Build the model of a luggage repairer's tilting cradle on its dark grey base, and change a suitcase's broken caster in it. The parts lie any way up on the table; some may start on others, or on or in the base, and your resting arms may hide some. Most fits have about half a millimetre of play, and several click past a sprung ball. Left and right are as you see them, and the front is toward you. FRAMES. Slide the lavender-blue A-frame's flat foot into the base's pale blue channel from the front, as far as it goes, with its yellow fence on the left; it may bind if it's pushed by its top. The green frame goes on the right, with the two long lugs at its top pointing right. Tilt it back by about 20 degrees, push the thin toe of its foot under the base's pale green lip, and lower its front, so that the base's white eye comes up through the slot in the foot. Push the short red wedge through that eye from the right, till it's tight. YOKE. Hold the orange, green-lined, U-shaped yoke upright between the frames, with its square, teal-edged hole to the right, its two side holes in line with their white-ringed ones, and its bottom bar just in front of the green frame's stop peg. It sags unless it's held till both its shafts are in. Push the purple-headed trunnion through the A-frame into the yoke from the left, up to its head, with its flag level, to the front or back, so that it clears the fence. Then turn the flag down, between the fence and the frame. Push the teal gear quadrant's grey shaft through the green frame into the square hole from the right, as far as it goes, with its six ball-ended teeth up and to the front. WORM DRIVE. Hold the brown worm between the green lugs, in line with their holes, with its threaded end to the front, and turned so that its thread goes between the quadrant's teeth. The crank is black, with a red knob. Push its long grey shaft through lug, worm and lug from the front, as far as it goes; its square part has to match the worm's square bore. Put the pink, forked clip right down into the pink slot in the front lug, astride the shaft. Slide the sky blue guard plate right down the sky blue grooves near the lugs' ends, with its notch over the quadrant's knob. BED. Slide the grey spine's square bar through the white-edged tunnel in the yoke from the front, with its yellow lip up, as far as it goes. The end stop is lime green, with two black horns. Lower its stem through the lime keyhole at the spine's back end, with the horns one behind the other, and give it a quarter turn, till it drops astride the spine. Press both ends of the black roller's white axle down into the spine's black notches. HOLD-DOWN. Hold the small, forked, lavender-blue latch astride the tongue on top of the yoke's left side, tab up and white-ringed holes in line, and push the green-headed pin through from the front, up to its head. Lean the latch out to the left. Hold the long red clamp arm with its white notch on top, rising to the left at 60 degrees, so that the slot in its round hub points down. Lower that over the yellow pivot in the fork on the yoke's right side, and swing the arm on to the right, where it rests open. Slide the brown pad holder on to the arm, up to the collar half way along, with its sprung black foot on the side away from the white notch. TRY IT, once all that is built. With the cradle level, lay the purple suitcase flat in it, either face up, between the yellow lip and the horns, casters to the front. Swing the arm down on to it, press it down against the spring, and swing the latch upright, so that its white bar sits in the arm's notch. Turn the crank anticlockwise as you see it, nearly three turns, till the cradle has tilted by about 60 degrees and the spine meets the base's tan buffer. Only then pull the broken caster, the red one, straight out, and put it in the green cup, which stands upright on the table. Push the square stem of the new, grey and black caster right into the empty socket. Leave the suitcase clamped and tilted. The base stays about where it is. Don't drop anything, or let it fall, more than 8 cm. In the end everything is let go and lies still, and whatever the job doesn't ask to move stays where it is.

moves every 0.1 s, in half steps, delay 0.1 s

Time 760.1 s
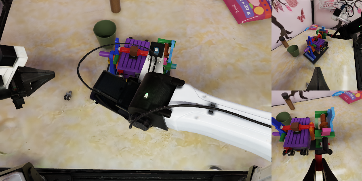C566 R515635315518571568597501474014 L454624312585529545547501412000

R490518501
R492522501
R494520501
R494524501
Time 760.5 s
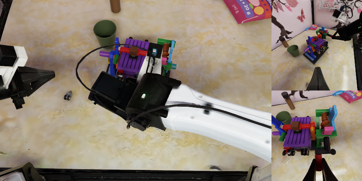C566 R514636315518571568597501474014 L454624312585529545547501412000

R496530501
R496530501
R500530502
R504530501499498496500
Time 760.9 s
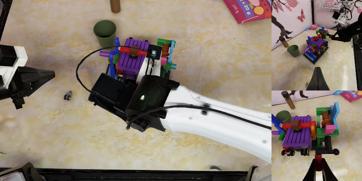C566 R514637315517571568597502474014 L454624312585529545547501412000

R506528501
R508528501
R512530498499498494500
R512526498499498494500
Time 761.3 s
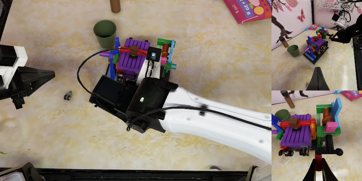C566 R514640315517571568597502474014 L454624312585529545547501412000

R514524498
R516522498
R516520498
R518516498
